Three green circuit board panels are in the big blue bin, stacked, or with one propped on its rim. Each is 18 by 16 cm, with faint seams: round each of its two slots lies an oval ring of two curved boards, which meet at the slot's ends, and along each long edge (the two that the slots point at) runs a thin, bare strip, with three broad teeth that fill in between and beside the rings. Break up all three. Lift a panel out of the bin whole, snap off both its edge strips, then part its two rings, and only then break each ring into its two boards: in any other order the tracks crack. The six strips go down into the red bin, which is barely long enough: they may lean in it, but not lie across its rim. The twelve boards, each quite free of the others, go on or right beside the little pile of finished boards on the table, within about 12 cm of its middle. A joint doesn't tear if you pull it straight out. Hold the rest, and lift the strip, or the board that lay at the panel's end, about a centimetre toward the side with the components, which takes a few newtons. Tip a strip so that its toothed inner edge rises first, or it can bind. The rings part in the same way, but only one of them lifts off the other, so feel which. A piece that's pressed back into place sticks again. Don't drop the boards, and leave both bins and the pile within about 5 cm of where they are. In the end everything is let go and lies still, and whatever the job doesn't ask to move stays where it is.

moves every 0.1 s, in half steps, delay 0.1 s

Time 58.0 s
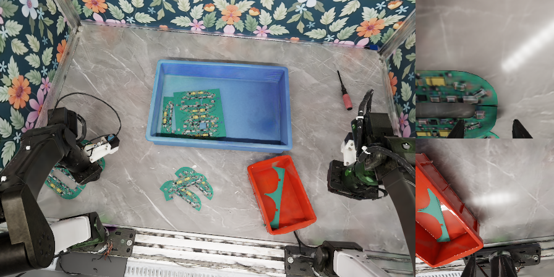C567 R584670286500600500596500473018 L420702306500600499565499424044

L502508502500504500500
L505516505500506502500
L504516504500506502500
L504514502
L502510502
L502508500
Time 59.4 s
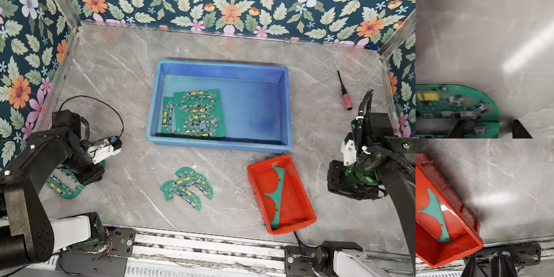C567 R584670286500600500596500473018 L421706307500600500563500422032

L500508496496502500483
L502508496496502500494
L502508496496500500494
L500508496496500500494
L498498498496500500504
L496488500
L496488500
L498488500
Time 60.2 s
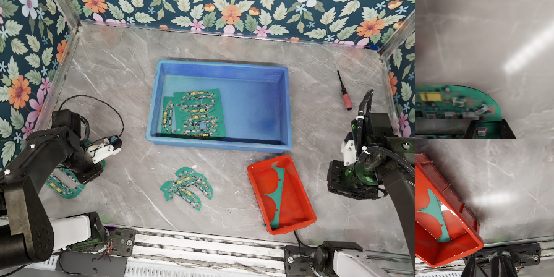C567 R584670286500600500596500473018 L421706307500600500563499422021

L498490502
L498490504
L496490504
L496492504
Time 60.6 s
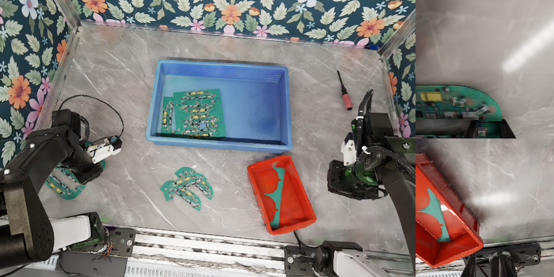C567 R584670286500600500596500473018 L421705306501600499563499422021

L496492504
L498496502
hold
hold
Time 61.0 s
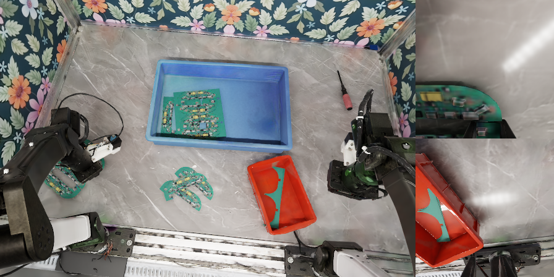C567 R584670286500600500596500473018 L421705307501600498563498422021

hold
L498496500509500491500
L498490502516500482500
L500486502523500473500
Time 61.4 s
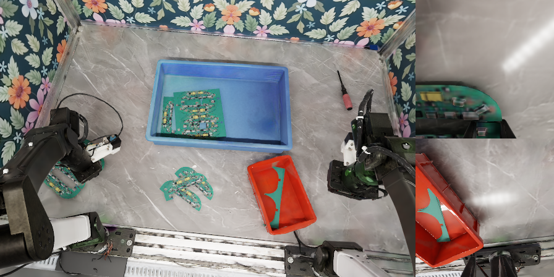C567 R584670286500600500596500473018 L420704307503600500564498423021

L508486501527504469500
L516488496526506465500
L518490498528508464500
L518488498528508462500
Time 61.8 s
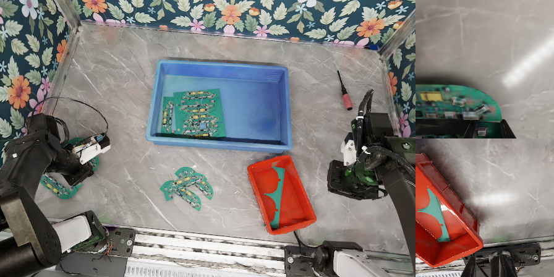C567 R584670286500600500596500473018 L418701307516598512565499424021

L520488498530508462500
L522492497523508471500
L526496499516510480500
L526498499511508487500
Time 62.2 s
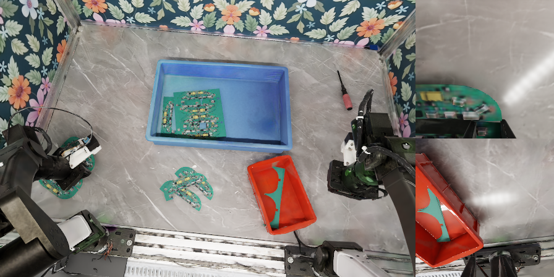C567 R584670286500600500596500473018 L418700307527594521564499423021

L522498499507506489500
L520500498505504491500
L520500496503502492500
L516500496503500494500
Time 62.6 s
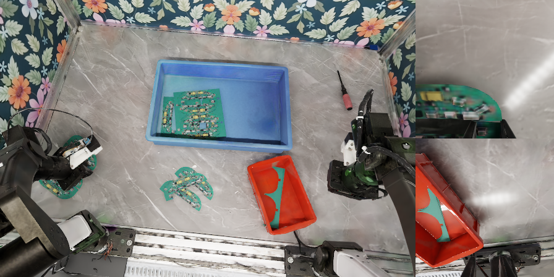C567 R584670286500600500596500473018 L419700307531593522562498422021

L510500499
L504500500
hold
hold
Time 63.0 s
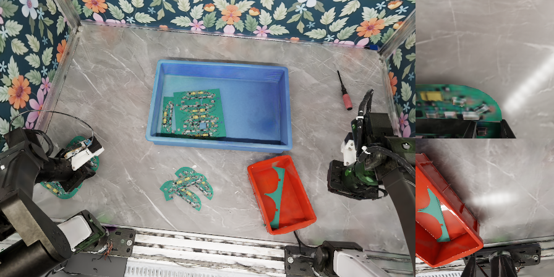C567 R584670286500600500596500473018 L421700307533592523562498422021

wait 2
L500492502505500493500
L503484506512500486500
L514488512502500498500
L527494521491502511500
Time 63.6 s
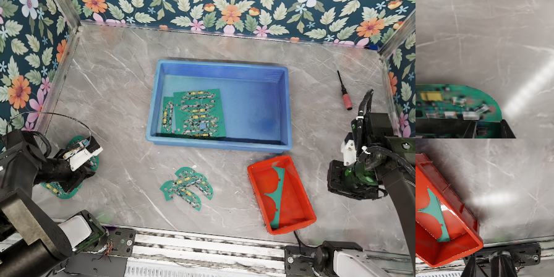C567 R584670286500600500596500473018 L421699307535590526563498423021

L536502530479502527500
L524508535474494537500
L507516539473486545500
L497524541472482550500
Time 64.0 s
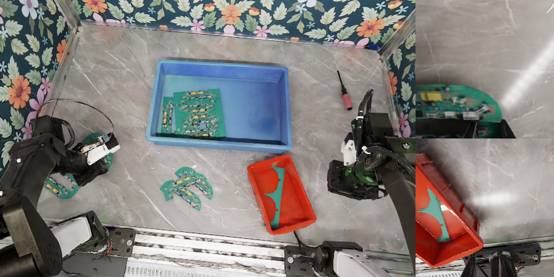C567 R584670286500600500596500473018 L431700309528595512555495417021

L488534534474480551500
L479538531478482551500
L473526525489484540500
L470516522497486527500
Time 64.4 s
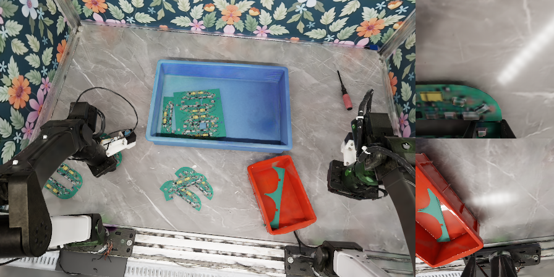C567 R584670286500600500596500473018 L433706311508600497558492419021

L472506521502488518515
L474504519504492516515
L476504519504494514511
L476506519504496514500
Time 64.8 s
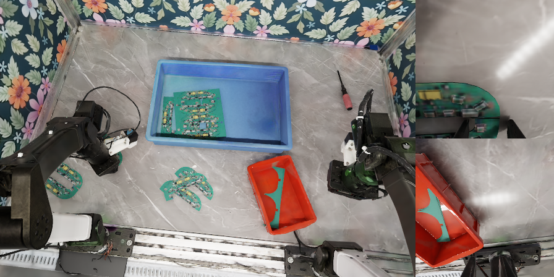C567 R584670286500600500596500473018 L433706311506600496561493421035

L480504516503496512500
L481504512503498510500
L487482510503498508500
L489460507503498506500
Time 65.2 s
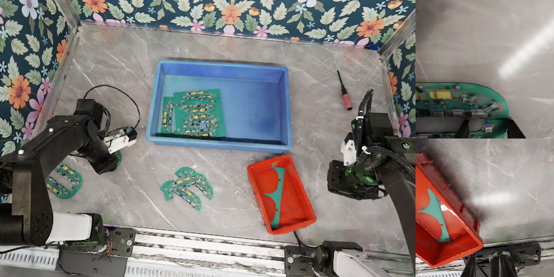C567 R584670286500600500596500473018 L431706313503600497562496422035

L485452526503486506513
L488452538500476502513
L491468545498466500507
L493486539494464497500
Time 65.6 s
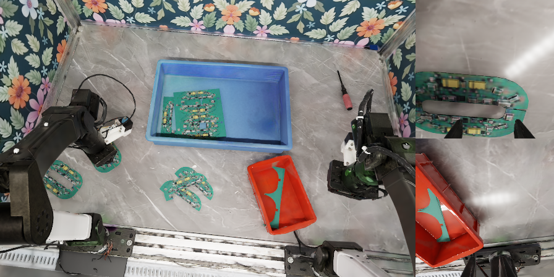C567 R584670286500600500596500473018 L428700321499600502569502427047

L495496527492468497500
L497494523494470497500
L498490520496474496500
L500490518498478496500
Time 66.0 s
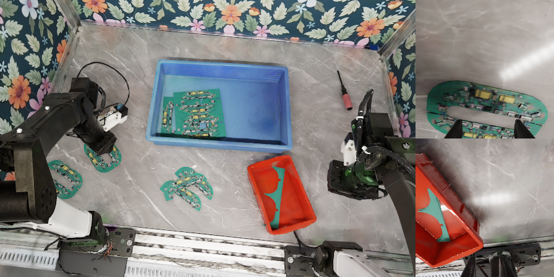C567 R584670286500600500596500473018 L427701328498600500579501439047

L499492512498480496500
L502492504496486496500
L504492500495446495500
L505492495497402494500
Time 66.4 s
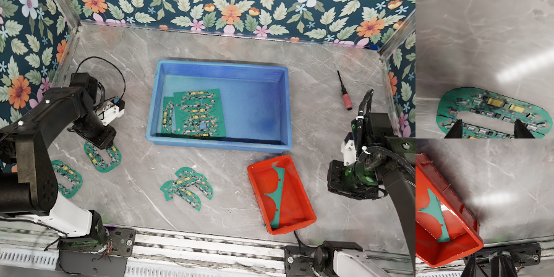C567 R584670286500600500596500473018 L426701330498600500585502448047

L505492491497366494500
L505492491497346494500
L505492491497338494500
L507492491497332494500
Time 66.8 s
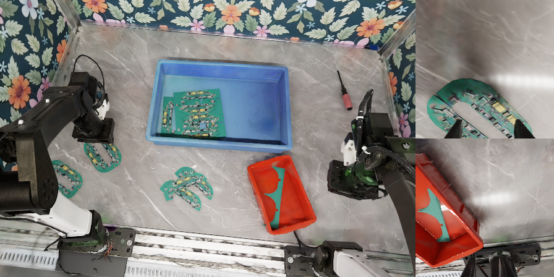C567 R584670286500600500596500473018 L426701331498600500599502512047

L507492491497378494500
L509492491497424494500
L509498491497462494500
L509504491497480494500
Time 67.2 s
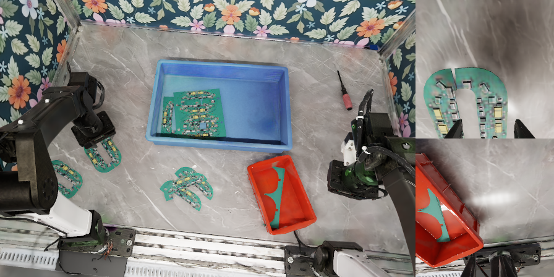C567 R584670286500600500596500473018 L426701332498600500582501557047

L509510491495490495500
L509514489495496495500
L509514487495498495500
L508508485495498495500
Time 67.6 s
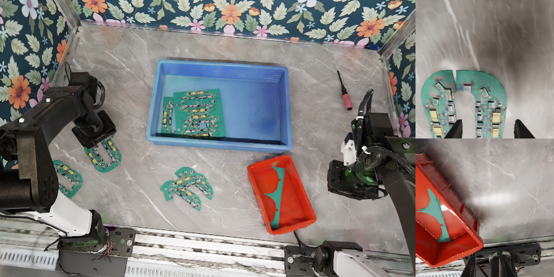C567 R584670286500600500596500473018 L426702332498600501580501561047

L509504487495500495500
L508502485495500495500
L508502485495500495500
L508502485495500495500
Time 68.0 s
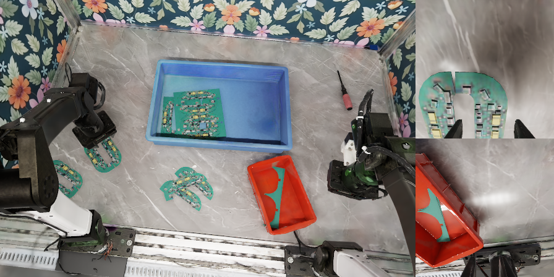C567 R584670286500600500596500473018 L426703332498600501579501561047

L508500485496500496500
L505500489
L503498492
L503498494
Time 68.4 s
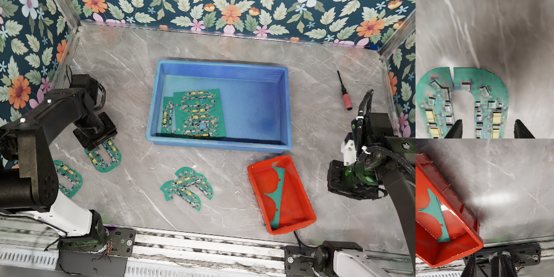C567 R584670286500600500596500473018 L427703331500600499579500561047

L502498496
hold
hold
hold
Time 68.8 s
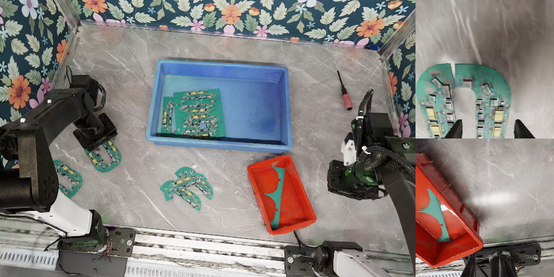C567 R584670286500600500596500473018 L427703330500600499579501561047

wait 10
L505500495500504500500
L509500493
L515498490500508500500
L517498490500510500500
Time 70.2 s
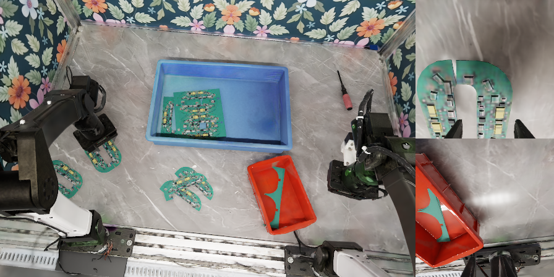C567 R584670286500600500596500473018 L428703329500600499580501560047

L515508490500508500500
L511518491
L507518495
L505510505
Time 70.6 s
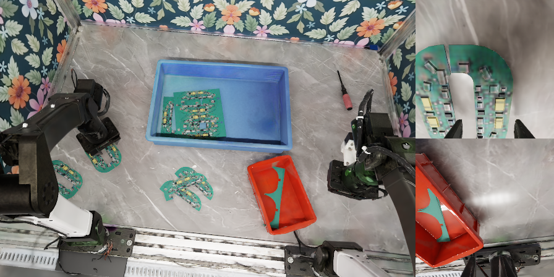C567 R584670286500600500596500473018 L430704326500600497581502558047

L503504512
L501504510
L503504508
L503504508
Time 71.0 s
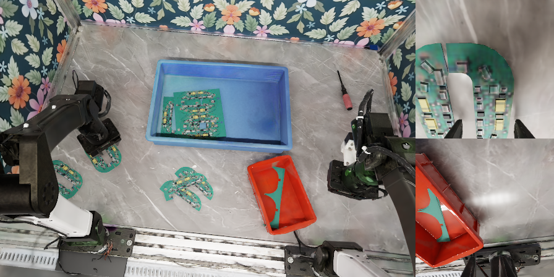C567 R584670286500600500596500473018 L430704327500600498581501558047

L503510506
L500516504
L500524500
L500528498
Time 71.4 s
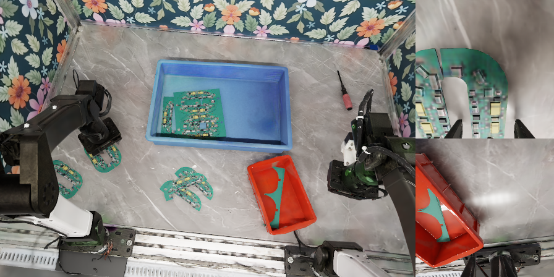C567 R584670286500600500596500473018 L430705328500600500582500558047

L500524498
L500516500
L500516498496500500478
L500514498496500500478
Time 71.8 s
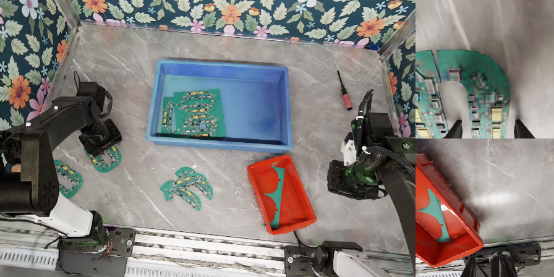C567 R584670286500600500596500473018 L430706328500600500582500558038

L502516498496500498487
L500514496496500498493
L502514496496500498493
L500514496496500498493
L500502498
L500488498
L498466500
L498446502
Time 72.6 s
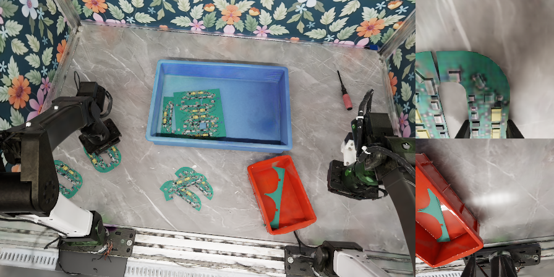C567 R584670286500600500596500473018 L430706328500600499582501558032

L499436506
L498434504
L500452498
L499468494
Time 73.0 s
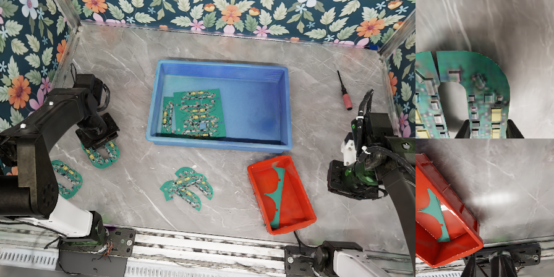C567 R584670286500600500596500473018 L430699330500600499582501558032

L499480492
L500480498
L498480502
L498480502
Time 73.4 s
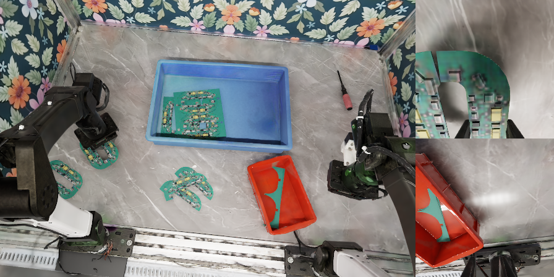C567 R584670286500600500596500473018 L430698328500600497582502558032

L498484504
L498488504
L498494502
hold
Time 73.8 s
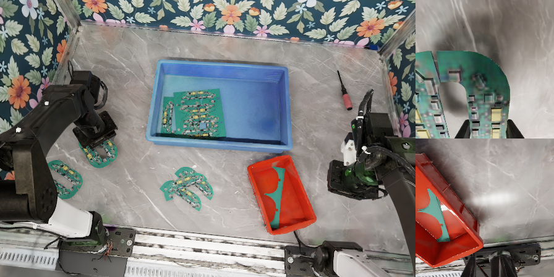C567 R584670286500600500596500473018 L430696329500600499582501557032

hold
hold
hold
L521486491505498495490
L542472483509496491490
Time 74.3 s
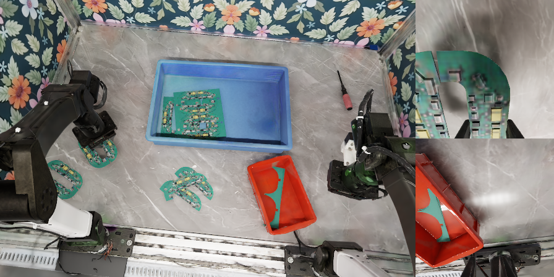C567 R584670286500600500596500473018 L430696329501600499582500557032

L573450469514492486490
L595442453514490480490
L598456444510486479490
L588472445506482479490
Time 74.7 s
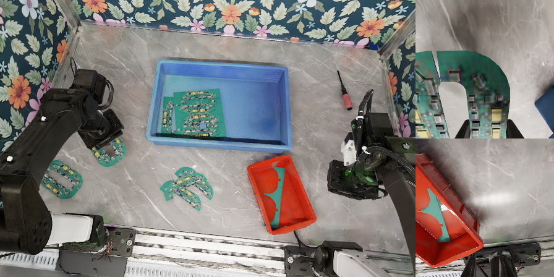C567 R584670286500600500596500473018 L443684326509599512582486556032

L577486451502482482490
L577500455502482482490
L579506456506482481490
L582510460508482481490
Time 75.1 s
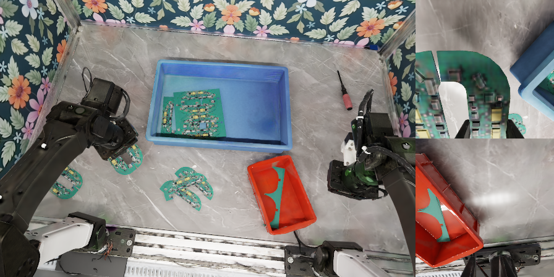C567 R584670286500600500596500473018 L455680318516597516578477558032

L583510468510480481490
L586510476512478480490
L582514478514478482490
L578522481516476482490
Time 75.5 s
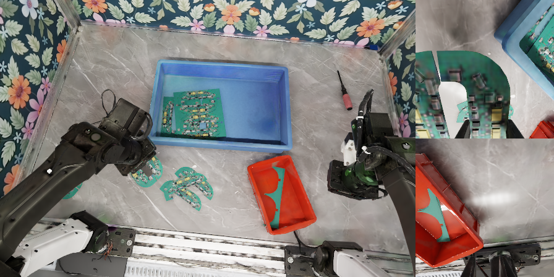C567 R584670286500600500596500473018 L469681310525595521574467559032

L577528485518476482490
L575530489518476482490
L576534493520474482490
L578538495522474479490
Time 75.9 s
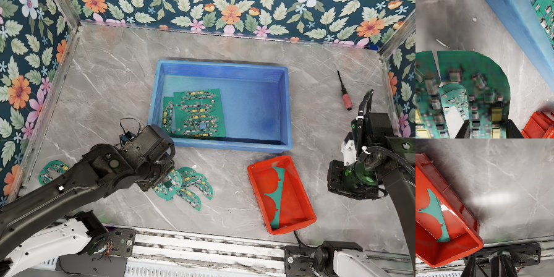C567 R584670286500600500596500473018 L481685304531591528569458559032

L574542495520476482490
L564546500518476482490
L559544507518478482490
L540544511516480484490
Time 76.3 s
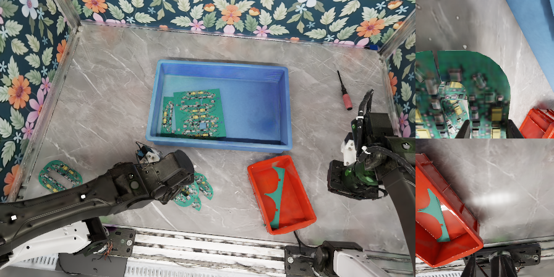C567 R584670286500600500596500473018 L491692300534587535563451560032

L524542515513484488490
L514538516511488491490
L510538515507492493490
L507538509507494495490
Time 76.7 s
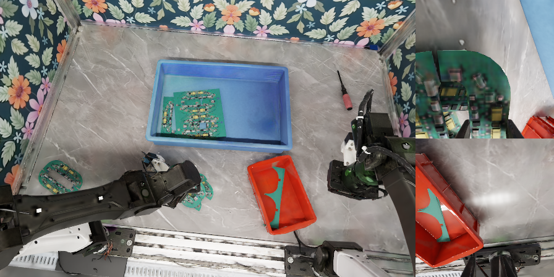C567 R584670286500600500596500473018 L493698301535585539559447561032

L505536505505494495490
L503526506505496495490
L503516506506496497490
L502502504
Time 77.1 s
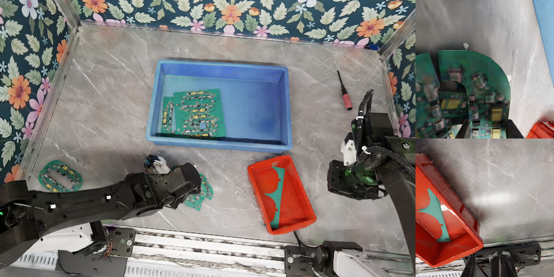C567 R584670286500600500596500473018 L494701301537584540557445561032

L498492504
L498482502
L500472504
L502464504
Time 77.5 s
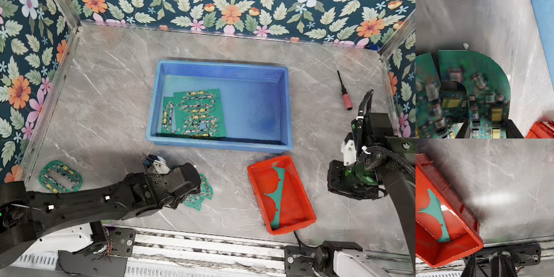C567 R584670286500600500596500473018 L494699301537584540557446561032

L500468504
L498482502
L496492502
hold
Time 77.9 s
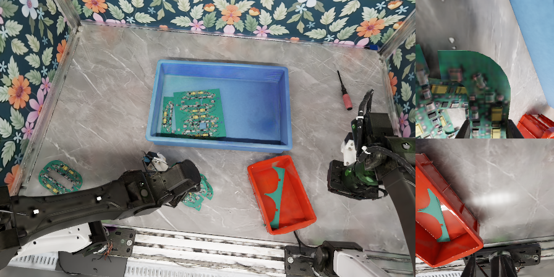C567 R584670286500600500596500473018 L494695301537584541557445561032

hold
L502496504
L505496505
L505496505
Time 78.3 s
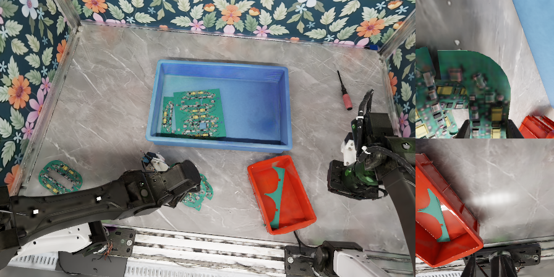C567 R584670286500600500596500473018 L493695301536584541558446561032

L505496505
L504496504
L506498501
L504498502
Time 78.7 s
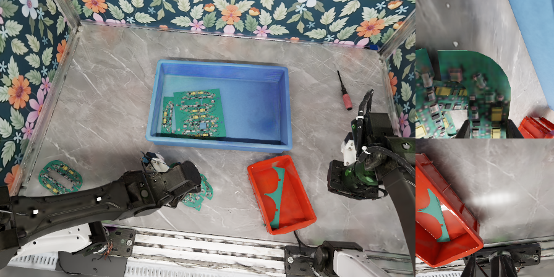C567 R584670286500600500596500473018 L493694302535583542557445561032

hold
hold
hold
hold
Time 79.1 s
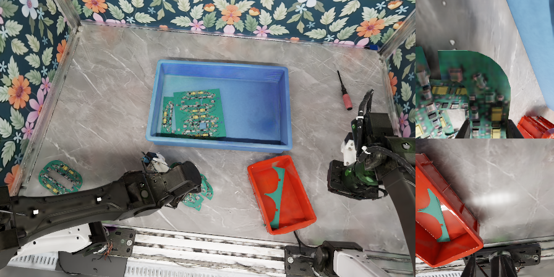C567 R584670286500600500596500473018 L494694302536583543556444561032

L493506493491502507490
L486510488486504514490
L477520475475510525490
L463532462466512536490
L452540453459516543490
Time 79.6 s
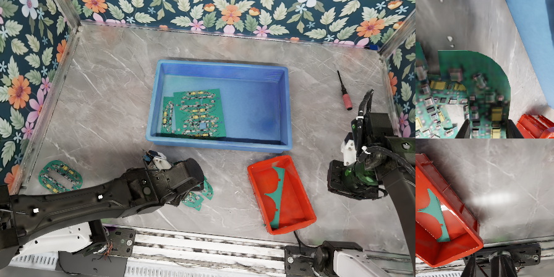C567 R584670286500600500596500473018 L494694301532587537560451563032

L446542448455518546490
L439542445453518548490
L439540441453518548490
L441538443457516543490
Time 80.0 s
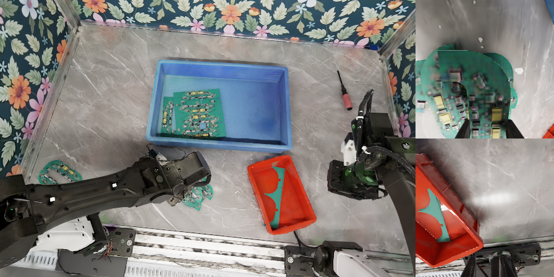C567 R584670286500600500596500473018 L490698297516597520571474565032

L443538446458514539490
L451538457467510530490
L462534466476508521490
L471524473484506514490
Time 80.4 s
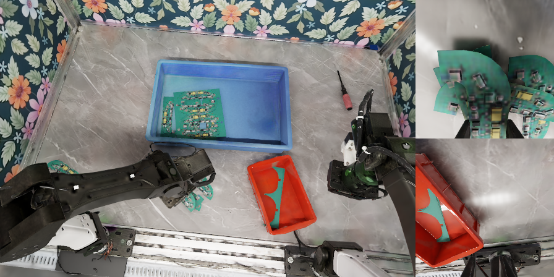C567 R584670286500600500596500473018 L486703293504600507576492564032

L473516477487504510490
L473514477487504510514
L473514479487502510510
L473514479487502510507
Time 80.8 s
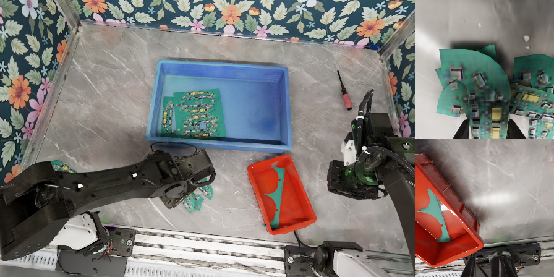C567 R584670286500600500596500473018 L486703292504600506577493563043

L473514479487502510500
L474514481489502511500
L478512482491502509500
L483490490495500507500
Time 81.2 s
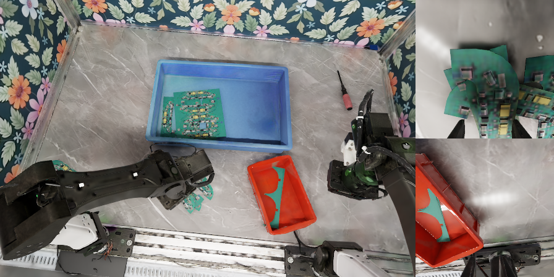C567 R584670286500600500596500473018 L484704290501600502578498563043

L485470496
L463458508498496504500
L444448523
L434456540504494496505
